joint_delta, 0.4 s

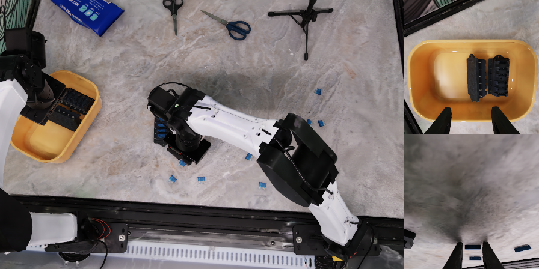R joints 55 128 96 -60 -17 89, 200 66 14, -24 14 -96, -56 -83 1, 21. L joints 7 87 71 -63 -16 -56, 295 386 140, 15 31 -94, 90 -44 0, 46. Camera -2 -5 845, 31 3 -95, 1 -100 -3

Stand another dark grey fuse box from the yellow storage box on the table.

R506484500490525495483 L519620597484592513505
